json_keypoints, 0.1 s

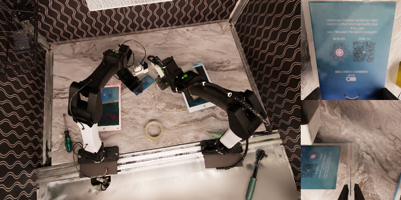R 355 -26 101, 48 35 -81, 58 -82 -1, 10. L 319 97 77, -24 -38 -89, -73 -54 42, 75. Camera -25 36 918, 31 -1 -95, -7 -100 -2
{"right": {"points": [297.3, -67.4, 197.3, 346.4, -13.8, 100.7, 363.4, -37.9, 100.4]}, "left": {"points": [347.6, 142.6, 184.0, 284.5, 71.4, 96.8, 354.0, 122.3, 56.7]}}

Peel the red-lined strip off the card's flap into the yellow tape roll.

{"right": {"points": [310.6, -72.0, 209.5, 367.2, -18.4, 117.6, 380.0, -36.5, 117.6]}, "left": {"points": [347.2, 143.1, 184.6, 288.7, 75.8, 94.4, 348.5, 119.8, 60.0]}}
